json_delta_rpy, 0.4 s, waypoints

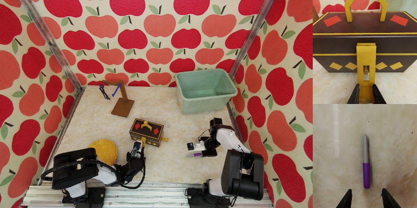R 213 -304 50, -2 20 -98, 100 8 0, 47. L 232 37 49, 89 -26 -38, -28 -96 0, 20. Camera -87 -64 885, 61 2 -79, 1 -100 -1

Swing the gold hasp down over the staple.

{"right": {"position": {"x": -0.3, "y": 0.2, "z": 0.0}, "rotation": {"roll": 0.7, "pitch": -0.1, "yaw": -0.4}}, "left": {"position": {"x": 11.9, "y": -5.5, "z": -26.8}, "rotation": {"roll": 3.8, "pitch": 8.4, "yaw": -1.3}, "grip": 0.20}}
